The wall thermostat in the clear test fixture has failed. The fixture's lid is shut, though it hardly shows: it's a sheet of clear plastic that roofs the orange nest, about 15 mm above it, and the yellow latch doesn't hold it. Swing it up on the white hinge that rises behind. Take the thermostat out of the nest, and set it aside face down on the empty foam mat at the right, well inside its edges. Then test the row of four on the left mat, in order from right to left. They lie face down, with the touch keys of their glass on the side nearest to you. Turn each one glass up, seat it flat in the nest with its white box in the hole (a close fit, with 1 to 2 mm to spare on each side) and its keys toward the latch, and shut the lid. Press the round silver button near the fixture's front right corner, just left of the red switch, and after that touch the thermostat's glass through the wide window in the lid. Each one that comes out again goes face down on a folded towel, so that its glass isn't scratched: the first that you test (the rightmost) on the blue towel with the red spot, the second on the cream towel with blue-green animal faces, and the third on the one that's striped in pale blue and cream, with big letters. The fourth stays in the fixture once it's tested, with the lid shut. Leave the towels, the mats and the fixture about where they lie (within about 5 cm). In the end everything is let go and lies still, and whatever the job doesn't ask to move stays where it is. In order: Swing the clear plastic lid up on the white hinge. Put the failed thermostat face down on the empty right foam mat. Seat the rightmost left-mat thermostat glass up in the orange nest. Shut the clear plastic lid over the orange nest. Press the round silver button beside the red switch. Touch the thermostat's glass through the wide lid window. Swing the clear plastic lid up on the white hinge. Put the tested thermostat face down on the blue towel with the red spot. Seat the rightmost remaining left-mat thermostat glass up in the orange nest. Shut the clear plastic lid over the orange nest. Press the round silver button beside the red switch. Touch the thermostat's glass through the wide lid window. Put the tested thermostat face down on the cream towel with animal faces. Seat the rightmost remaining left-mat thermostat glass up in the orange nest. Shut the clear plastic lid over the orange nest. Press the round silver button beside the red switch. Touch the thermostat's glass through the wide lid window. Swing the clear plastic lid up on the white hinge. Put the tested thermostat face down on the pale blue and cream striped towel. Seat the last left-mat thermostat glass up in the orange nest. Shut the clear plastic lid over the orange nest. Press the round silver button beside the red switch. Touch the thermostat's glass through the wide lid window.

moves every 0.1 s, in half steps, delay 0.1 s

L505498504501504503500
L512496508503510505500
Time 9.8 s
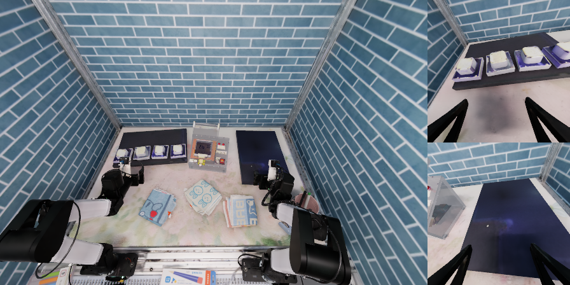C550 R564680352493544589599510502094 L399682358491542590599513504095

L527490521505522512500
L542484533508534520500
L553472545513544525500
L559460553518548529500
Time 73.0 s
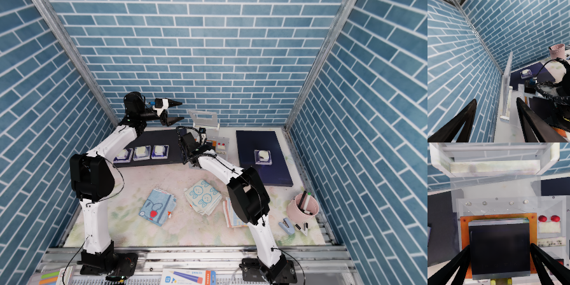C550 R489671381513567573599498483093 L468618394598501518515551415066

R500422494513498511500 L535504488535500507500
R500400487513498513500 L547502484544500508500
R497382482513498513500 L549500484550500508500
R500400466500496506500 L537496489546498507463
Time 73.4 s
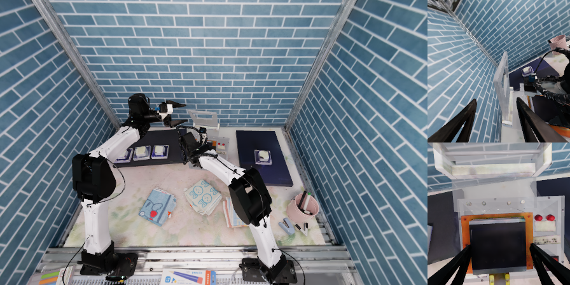C550 R489667380512566574599500483093 L474620391599502515511564424066

R503424453487496500500 L525494493541496505463
R526450445483496501500 L511492497528494503481
R548470442482494503500 L504490499521496500500
R560476446486494504500 L503490497515496501500
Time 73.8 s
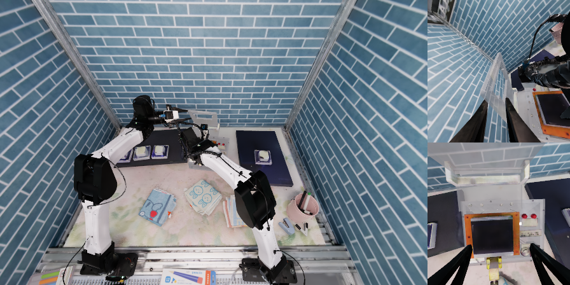C550 R493662374514571569599497484093 L477620390599502517510574434030

R565484448487496506500 L503492497511498499500
R564492453489496509500 L504494495508498501500
R557504447486494510500 L504494493508500501500
R543512445486492512460 L504506480516500501500
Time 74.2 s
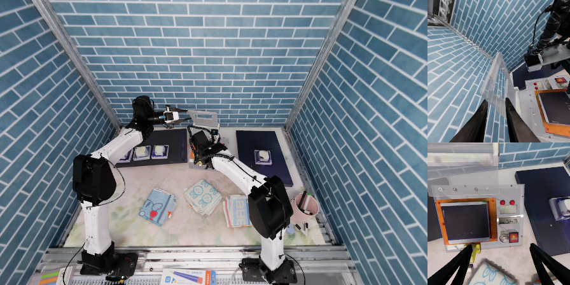C550 R506666365516578561598495482093 L476620390598502518510576436030

R532516445487492513460 L502516467524502504500
R516508457489492513460 L502518467524502504500
R503496472496492511460 L503532459536504505493
R494484487500492513460 L502546448546504507493
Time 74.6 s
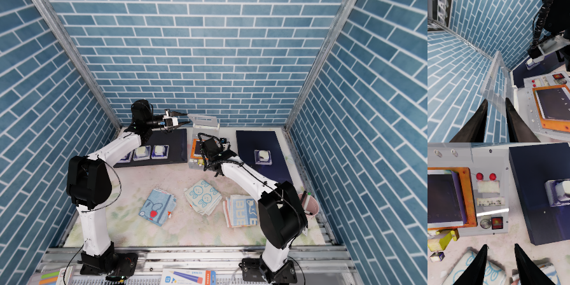C550 R512672357514583554598495482025 L475623386598502519509582444027

R492478493503492509475 L503540457539504504500
R492474498503494509493 L505548459542504505500
R491472501506494508500 L506556462549504505500
R492472499506494508500 L507550465540504507500
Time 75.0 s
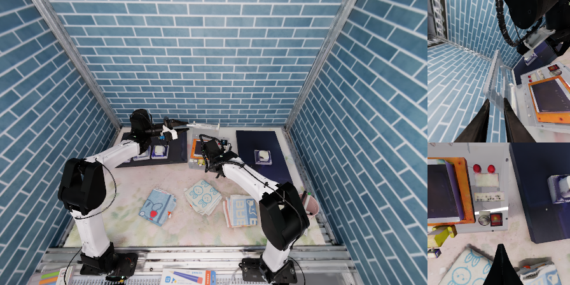C550 R513673356513584553598496483000 L474631378598502519506592461024

R492470499506494508500 L508558469542504507500
R492470499506494508500 L507564471548504507500
R493472502504496506500 L509558473538504506500
R495484503 L509568478542504507492
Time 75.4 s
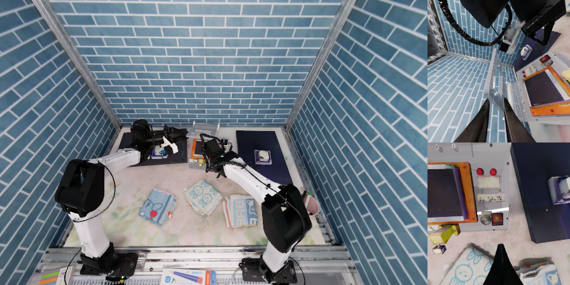C550 R512670356510583555599499484000 L473640374598502519502598480024

R495496503 L510574482546504507492
R497498503 L511572487535504507500
R497498503 L511592491537504508500
R499498504 L514606496539506510500
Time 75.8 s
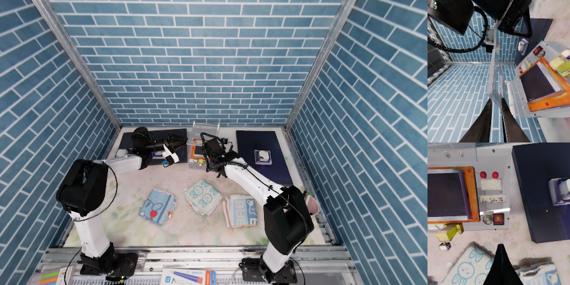C550 R512670356509583555599499485000 L472645372598500520500600502017

R499498504 L513600498529506509500
R493502508496500501500 L513612504530504510500
R487508513491500501500 L511612510535502509500
R487514513492500499500 L511596510529502509500
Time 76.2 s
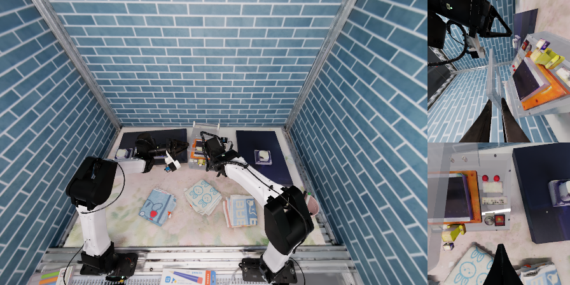C550 R510667357507583556599501486000 L473655372598500518496597523016

R482534517484500499500 L511592512524500510500
R479546519475500498500 L510574514523500507500
R476544522475500498500 L510564514519502506500
R487546515479502500500 L510562514513502504500
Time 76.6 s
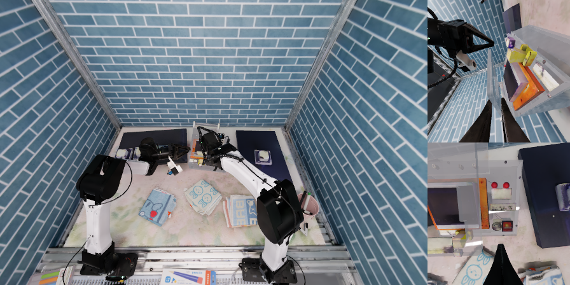C550 R506668363506585552599501487000 L473664373598500518493593536016

R497548503482502498500 L508556513507500504500
R501546503486502498500 L509548511505500504500
R502540501490502499500 L508544509
R502538501492502498500 L508542509
